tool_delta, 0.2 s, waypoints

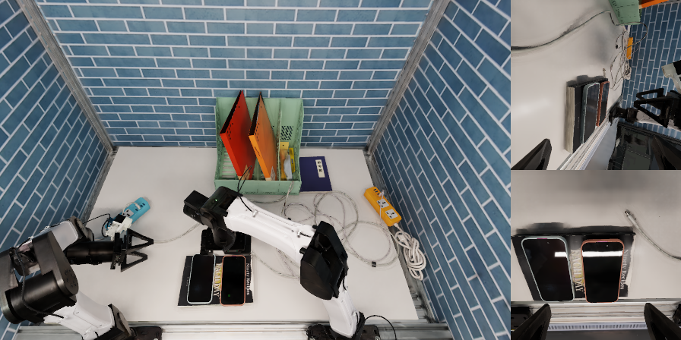R -69 760 318, 1 100 -1, 100 -1 1, 86. L -315 784 333, 87 43 24, 41 -90 11, 90. Camera 905, 1 77 63, 100 -1 0

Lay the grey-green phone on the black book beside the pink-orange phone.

R501500496501501501501 L500500500500500500501
